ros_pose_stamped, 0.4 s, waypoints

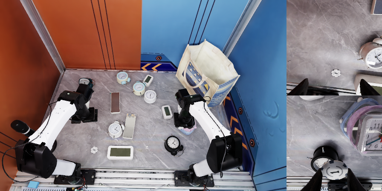R 244 -241 129, -1 0 -100, -2 -100 0, 38. L 248 256 162, 10 2 -100, 14 -99 -1, 78. Camera -139 -19 964, 57 -2 -82, 1 -100 3
right_pose: {position: {x: 0.2443, y: -0.2413, z: 0.1293}, orientation: {x: 1.000, y: -0.010, z: -0.006, w: 0.002}}
right_gripper: {position: 0.0380}
left_pose: {position: {x: 0.2480, y: 0.2559, z: 0.1618}, orientation: {x: -0.996, y: -0.068, z: -0.049, w: 0.007}}
left_gripper: {position: 0.0781}

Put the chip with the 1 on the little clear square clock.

right_pose: {position: {x: 0.2926, y: -0.3075, z: 0.1376}, orientation: {x: 1.000, y: 0.010, z: -0.003, w: 0.002}}
right_gripper: {position: 0.0272}
left_pose: {position: {x: 0.2480, y: 0.2560, z: 0.1619}, orientation: {x: -0.996, y: -0.068, z: -0.049, w: 0.007}}
left_gripper: {position: 0.0777}
